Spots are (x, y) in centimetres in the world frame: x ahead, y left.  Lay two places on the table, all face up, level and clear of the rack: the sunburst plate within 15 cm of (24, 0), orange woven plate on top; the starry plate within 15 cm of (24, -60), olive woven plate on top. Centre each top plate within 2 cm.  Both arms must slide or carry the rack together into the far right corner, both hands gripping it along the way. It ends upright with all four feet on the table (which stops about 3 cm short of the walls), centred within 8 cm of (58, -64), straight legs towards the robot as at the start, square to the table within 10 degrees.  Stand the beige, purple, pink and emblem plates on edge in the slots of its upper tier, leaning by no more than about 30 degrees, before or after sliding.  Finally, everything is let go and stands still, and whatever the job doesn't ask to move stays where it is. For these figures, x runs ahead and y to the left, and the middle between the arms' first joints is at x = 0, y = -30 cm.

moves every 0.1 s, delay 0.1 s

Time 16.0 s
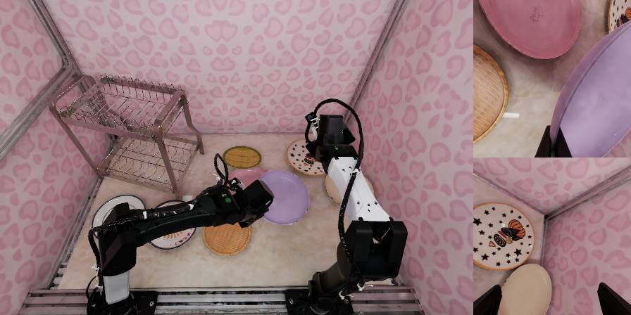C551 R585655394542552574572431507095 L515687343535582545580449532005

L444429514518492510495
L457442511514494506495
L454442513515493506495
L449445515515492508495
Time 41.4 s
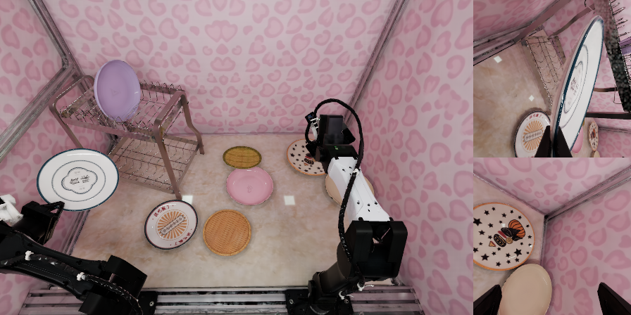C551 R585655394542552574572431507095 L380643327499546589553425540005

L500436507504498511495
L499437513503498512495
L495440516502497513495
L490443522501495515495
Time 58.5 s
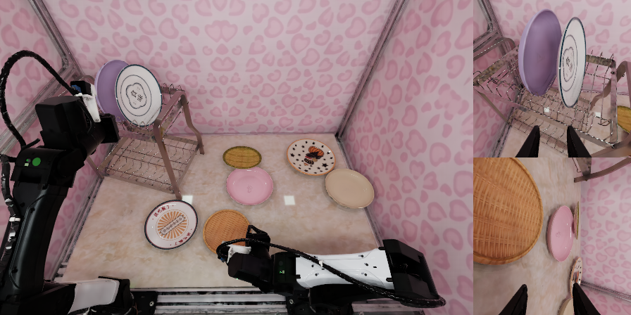C551 R509693323479550584504415552043 L411610373488536592599501512029

R490516484503493495500
R492514488503495495500
R493512491503495496500
R494514490503495495500
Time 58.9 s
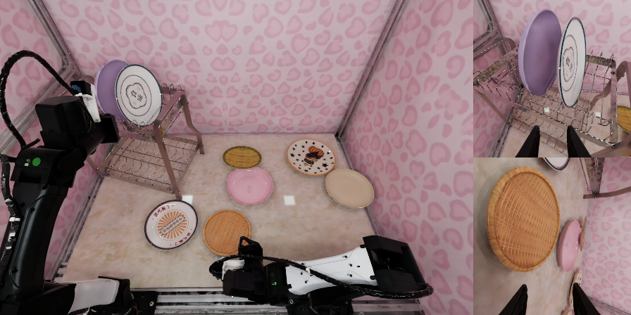C551 R504698317473551582494415552043 L411610373488536592599501512029

R496513491503495495500
R497511493503496494500
R499509494503496495500
R500508496503497495500
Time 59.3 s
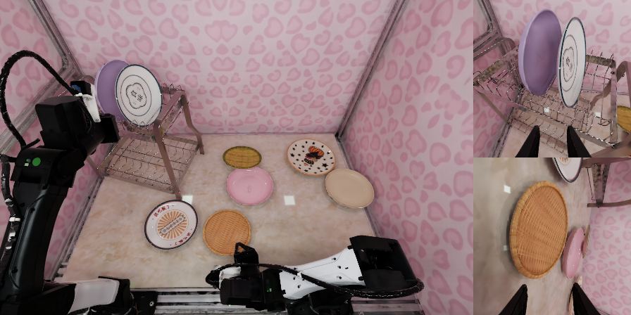C551 R501701315471552580489415551043 L411610373488536592599501512029

R500507496503497495500
R501509497503497495500
R501509497503496494500
R502508498503497495500
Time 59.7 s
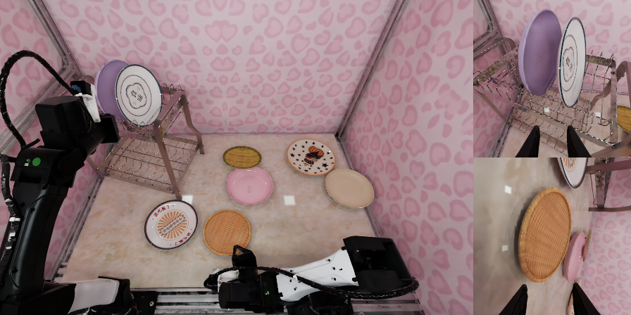C551 R500703313469552580486415550043 L411610373488536592599501512029

R503506498503498495500
R503505499503499496500
R504504500503499496500
R505503501503499497500
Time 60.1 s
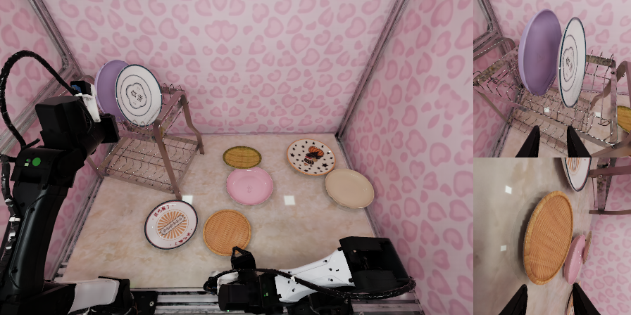C551 R499704313469552579485415550043 L411610373488536592599501512029

R505502501503499497500
R506503501502500496500
R505501501502500497500
R504500501502500498500
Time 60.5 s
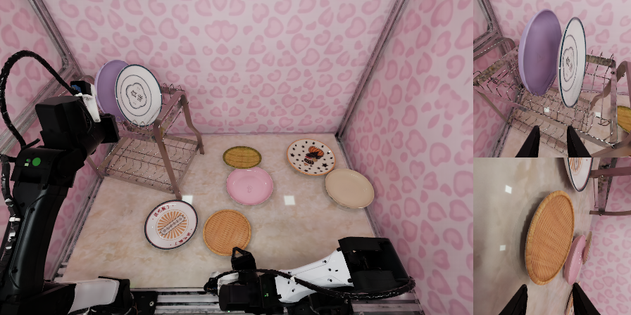C551 R499705313468552579484415549043 L411610373488536592599501512029

R504500501
R503501501
R502500500
hold
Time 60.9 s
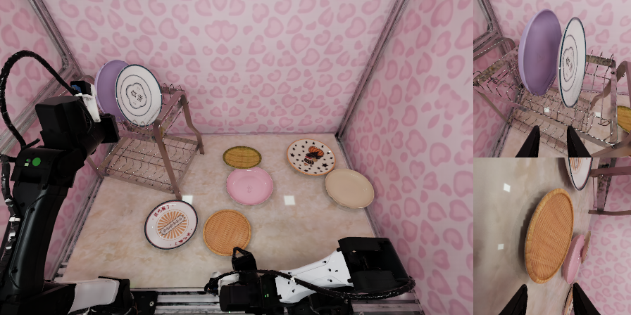C551 R500704313469551580482414548043 L411610373488536592599501512029

hold
hold
hold
hold
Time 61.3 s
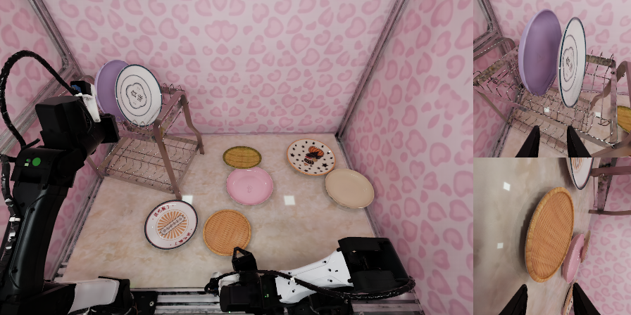C551 R501705313470551580481414548043 L411610373488536592599501512029

R499503502
R498506503
R496514508
R493520512
R490522517499500501495
R485520517499499503495
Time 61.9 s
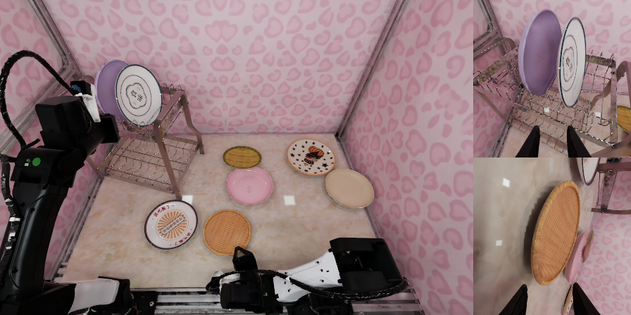C551 R502711316473551582479414547041 L411610373488536592599501512029

R481514515498498505493
R480509512498497506495
R482504508498496506500
R485502505498496505500
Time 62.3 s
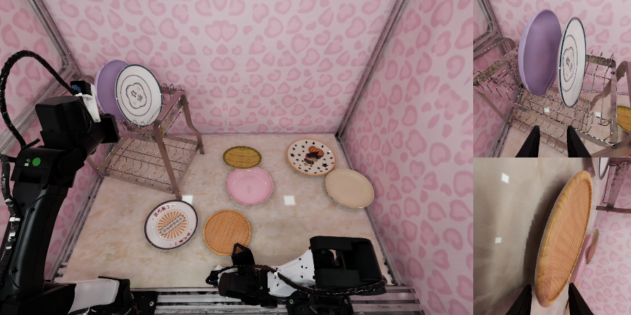C551 R500715321473550582480414546035 L411610373488536592599501512029

R488502501498497504488
R491502500497497503488
R493502499497498503472
R493501499497498503477
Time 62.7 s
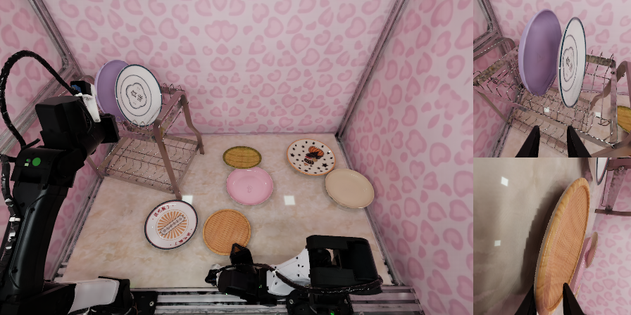C551 R498715321472551581479414546008 L411610373488536592599501512029

R493500500498499504492
R496504498497498501495
R497505497497498500495
R498505497497498499495
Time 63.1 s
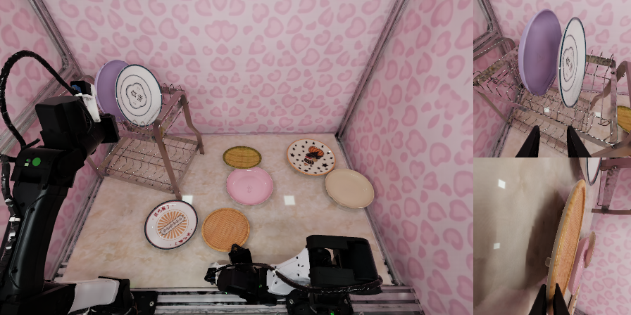C551 R498714322471548582483412545006 L411610373488536592599501512029

R498502497497498499495
R498500497497498499495
R499491497498498499495
R499483497498498499495
R499476497
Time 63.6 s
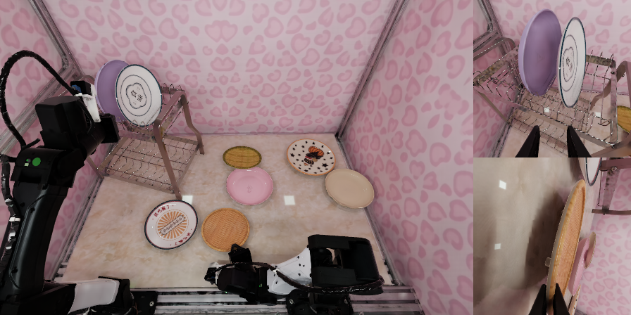C551 R497713322470550581482414547006 L411610373488536592599501512029

R499470499
R500471502
R499471505504503502495
R499475506505504503495
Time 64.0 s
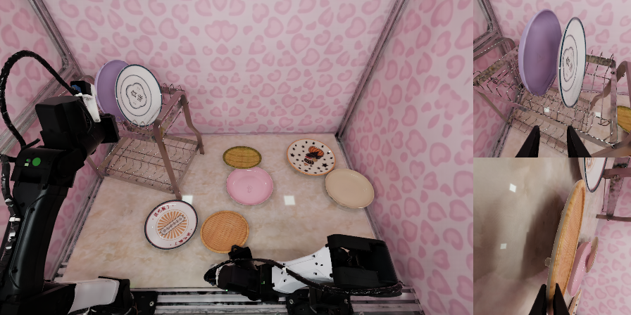C551 R498710320469556577477417551006 L411610373488536592599501512029

R498477507505504504496
R496477507506504505496
R495476507506504506495
R494475507506504507495
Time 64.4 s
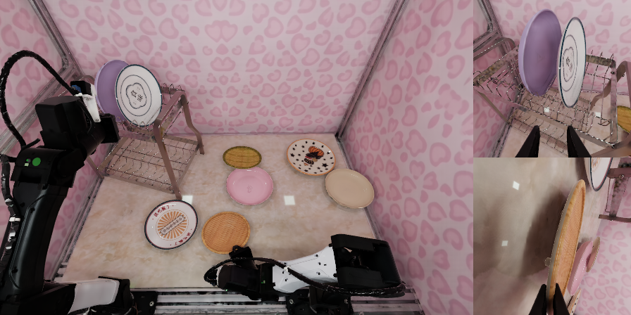C551 R498710320470558576474418552006 L411610373488536592599501512029

R494476507506504507496
R495478507506504507495
R498484507506504505496
R501490506505504503495
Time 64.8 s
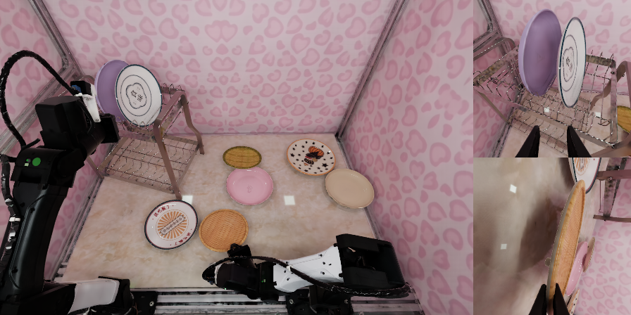C551 R497706321468555578479416550006 L411610373488536592599501512029

R501494505504503502496
R500496503502502502496
R499497502
hold
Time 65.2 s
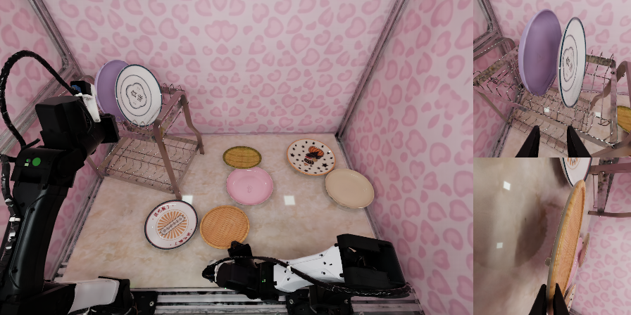C551 R497704322470552580481414548006 L411610373488536592599501512029

hold
hold
hold
hold
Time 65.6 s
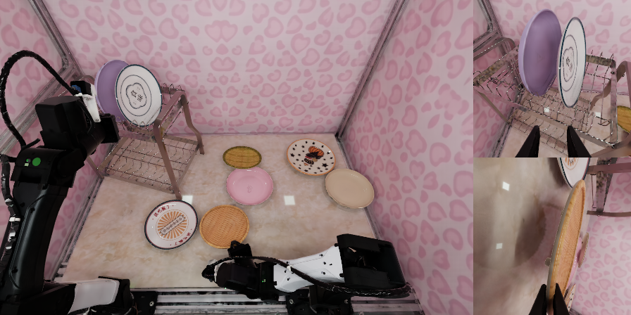C551 R497704322470551580481414548006 L411610373488536592599501512029

R492494500503497501496
R485488501506495502495
R471480502510489504496
R461475503512485504496
R453478503512481503496
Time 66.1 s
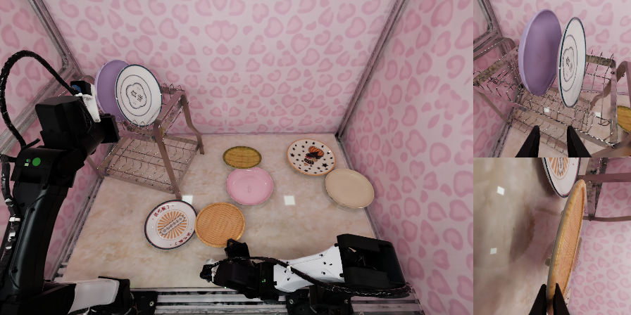C551 R491699322462544581483410540006 L411610373488536592599501512029

R449484502511479501496
R451488501508479500495
R448493500505477500496
R445498500502475500496
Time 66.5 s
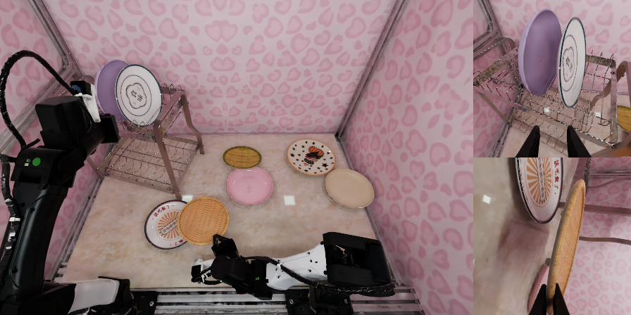C551 R479695325450537578477407529006 L411610373488536592599501512029

R446503500500475499496
R448509503499476497496
R449513506497477497496
R453515507497479497496
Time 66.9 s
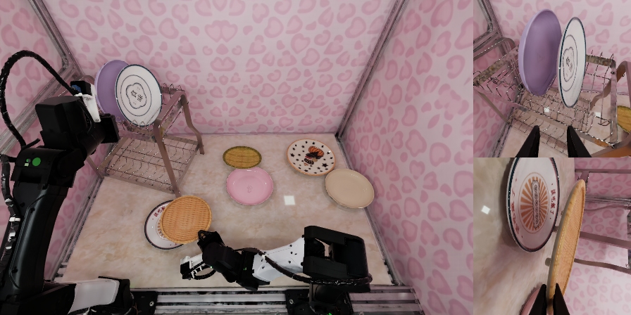C551 R466697329440539569470408526006 L411610373488536592599501512029

R460519508496482497496
R467520505496484497496
R472520504496487498496
R479515499497489499496
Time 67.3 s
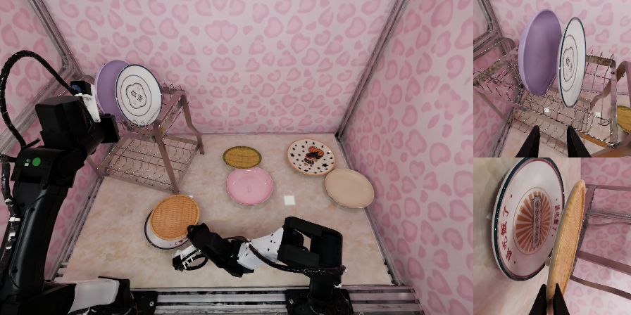C551 R457702335436544563464410526006 L411610373488536592599501512029

R484516496498490499496
R488516495498491500496
R488518497498492500496
R489515497498493501496
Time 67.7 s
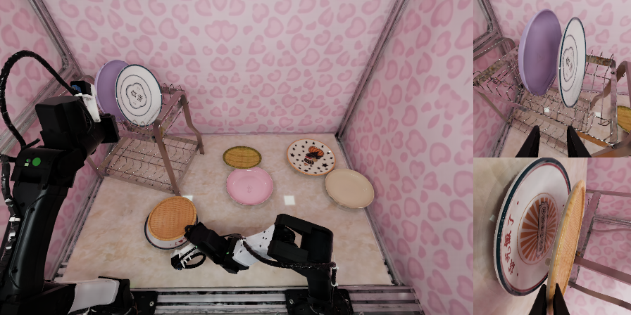C551 R455706336435546560461412526006 L411610373488536592599501512029

R489512496499494502496
R489509495499494502495
R490510495499494502496
R491509494499494502496
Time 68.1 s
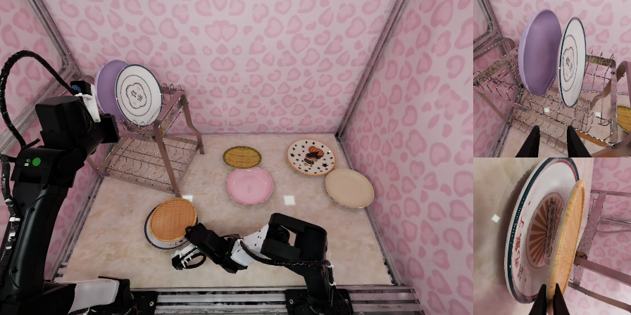C551 R455709336435547560461412527006 L411610373488536592599501512029

R491509494499494502496
R492509494499494502496
R492509494499494502496
R493508494499494501496
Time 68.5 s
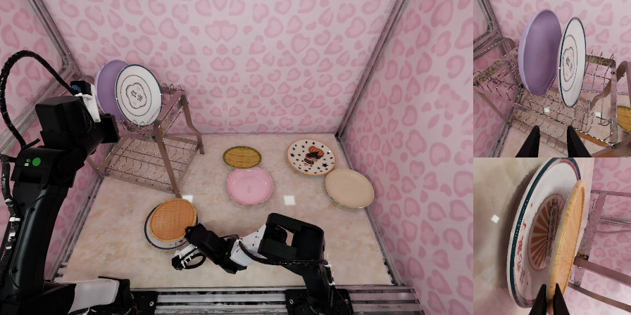C551 R455710337435546560461412526006 L411610373488536592599501512029

R493508494499494501496
R493507494499494501496
R494507494499494501496
R494507493499494501496
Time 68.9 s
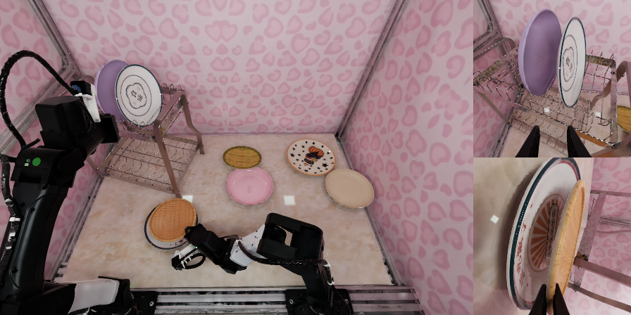C551 R454710337434546560462411526006 L411610373488536592599501512029

R495506494499495500496
R497505496499496500496
R499503497
R500502499
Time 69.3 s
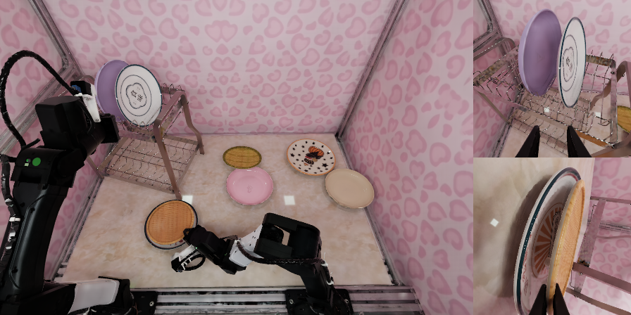C551 R453711335431546556461411525006 L411610373488536592599501512029

R501502499
R502502500
R502502500
R502502500
R502502500
R502502500
R502503500
R502502499
hold
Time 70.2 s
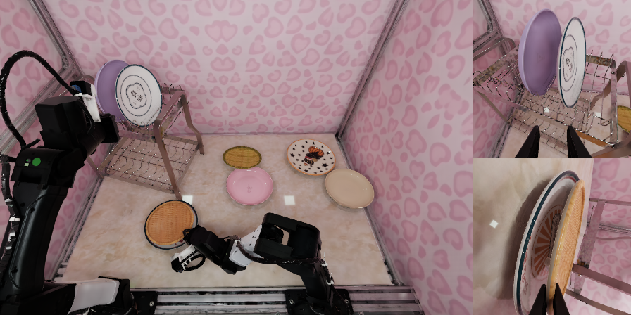C551 R453712335431546556461411525006 L411610373488536592599501512029

hold
hold
hold
R500500500500500500514
R500500500500500499508
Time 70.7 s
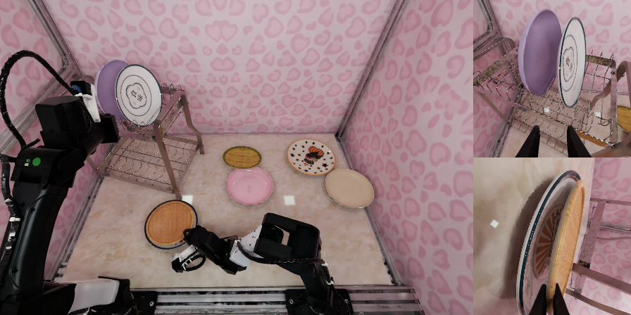C551 R453712335431546556461411525008 L411610373488536592599501512029

R499498501500500499519
R499498501499500499511
R501497500499500499507
R503496499
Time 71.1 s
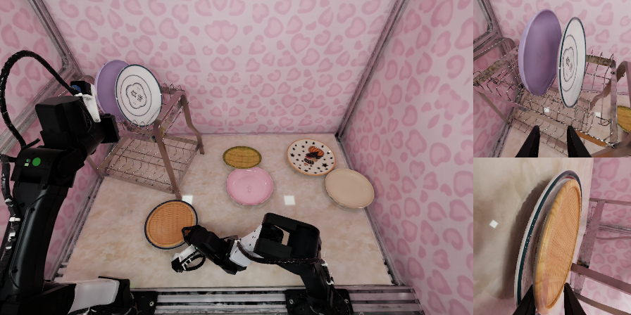C551 R453711335431546556461411525026 L411610373488536592599501512029

R508494495
R514493492
R521486487499501498500
R524479485
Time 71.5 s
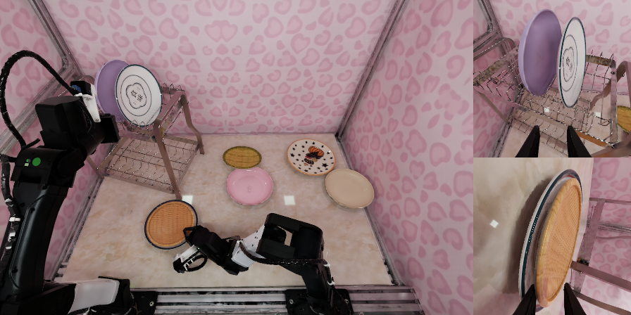C551 R456710334431546556461411525026 L411610373488536592599501512029

R523470485
R521468484499500499500
R518478487498500497500
R516490490498501495500
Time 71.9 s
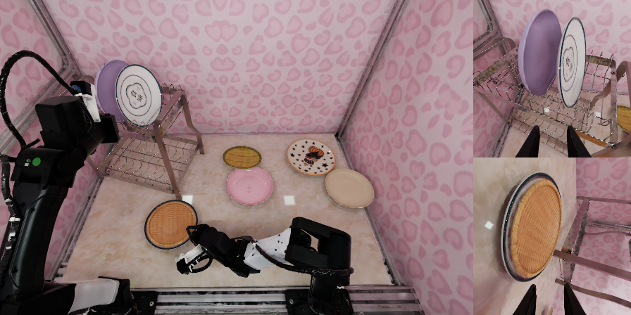C551 R460696330428540557467409523026 L411610373488537592599501512029

R513504492497501493500
R511511494497501492500
R509511495498501493500
R508508496498501495500
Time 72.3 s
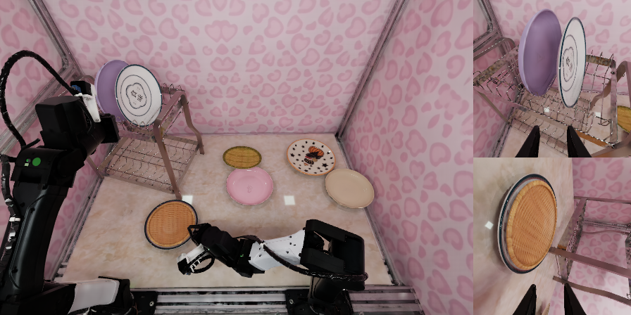C551 R462695329430543557464410524026 L411610373488537592599501512029

R507506496498501496500
R506505496499501496500
R505505496499501497500
R504504498
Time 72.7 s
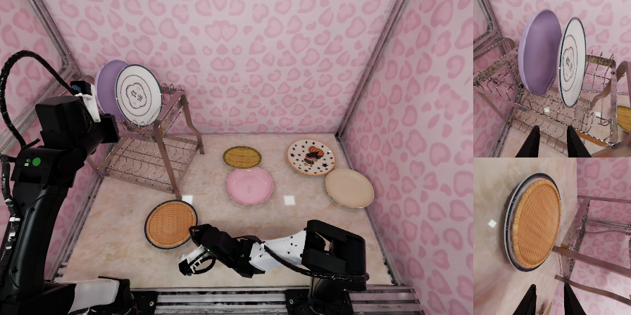C551 R463696329431545557462411525026 L411610373488536592599501512029

R503503500
hold
hold
hold
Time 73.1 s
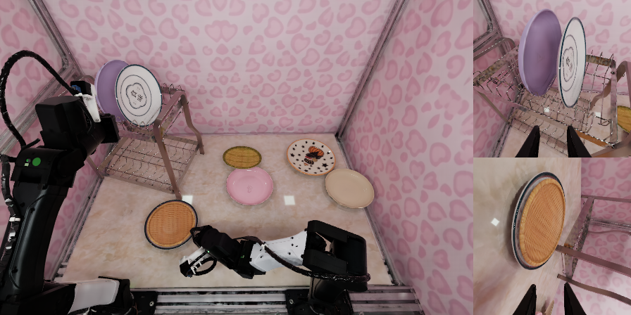C551 R463697328432546557461412525026 L411610373488537592599501512029

hold
R505500505500502500507
R511500509499505500507
R522500517499510500511
R531500525498514499508
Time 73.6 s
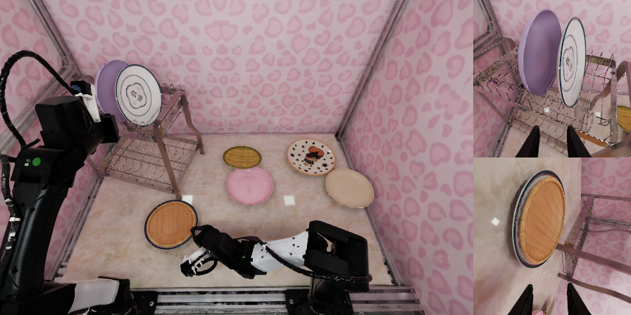C551 R466697329433546558462412527036 L411610373488537592599501512029

R530501525498513499500
R532501526498514499500
R534502525498514499500
R538503527498515498500
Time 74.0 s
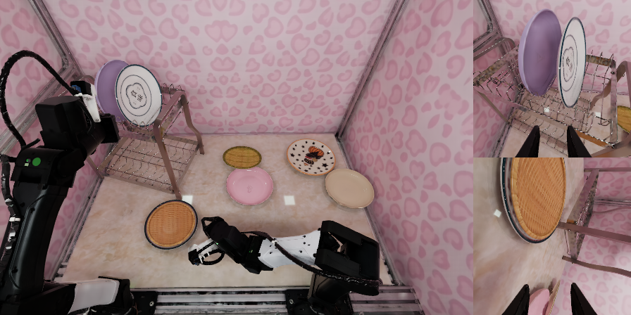C551 R476696337442547567467412533039 L411610373488537592599501512029

R528502521498512499500
R528502521498512499500
R531503522498512499500
R537502526498514499500
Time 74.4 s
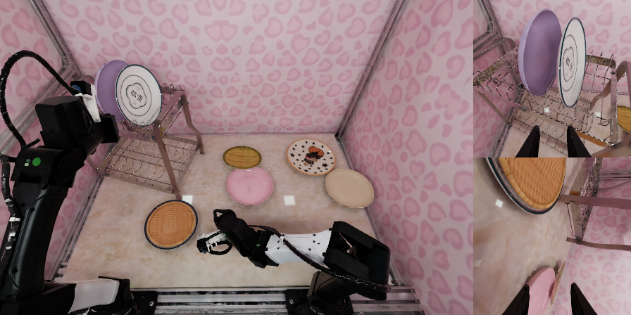C551 R485695344452548573471412539039 L411610373488537592599501512029

R529502521499512499500
R527501520499511499500
R530502521498512499500
R537501525498514499500
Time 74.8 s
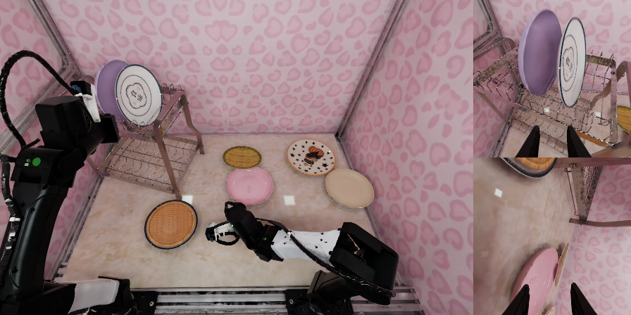C551 R495695352462549579477413543039 L411610373488537592599501512029

R529501520498512499500
R528501518498511499500
R530501520498512499500
R535499525499514500500
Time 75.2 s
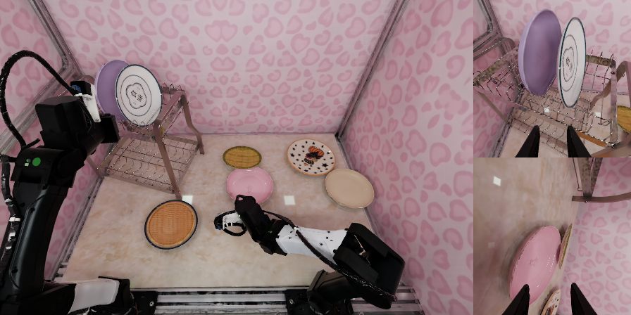C551 R505695358473550582482414547039 L411610373488537592599501512029

R527497520499511500500
R526496520499511501500
R528495522500512501500
R532492528500514502500
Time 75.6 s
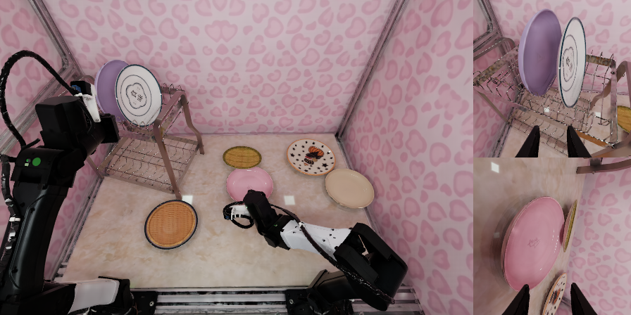C551 R516696364485552584489415551039 L411610373488537592599501512029

R525491524501512502500
R524492524501512501500
R527496524500512501500
R532498528499514500500
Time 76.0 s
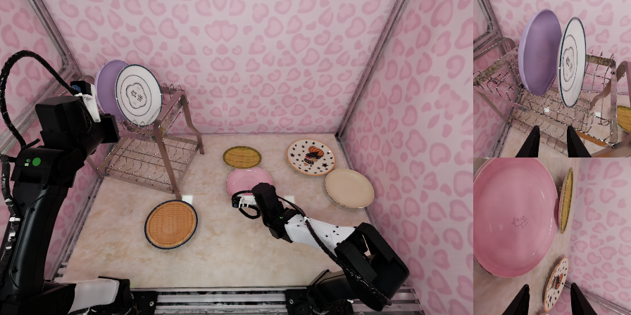C551 R526693370495551586497414551039 L411610373488537592599501512029

R526500524498512500500
R525502523498512500500
R528503524498513500500
R534505527498515500500
